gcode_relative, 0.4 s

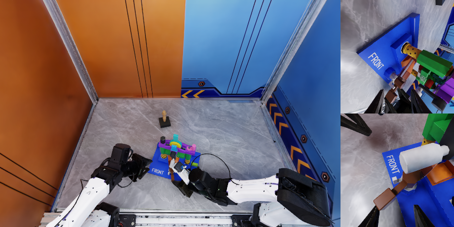R 172 22 64, 46 65 -60, 81 -58 -1, 46. L 216 158 109, 44 -59 -68, 61 -36 71, 40. Camera -135 49 872, 66 1 -75, 1 -100 -1

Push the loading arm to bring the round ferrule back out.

T1 G91 G1 X7.9 Y-6.4 Z-0.6 A0.1 B0.2 C2.3 S44.8
T2 G91 G1 X0.0 Y0.0 Z0.0 A0.0 B0.0 C0.0 S39.9
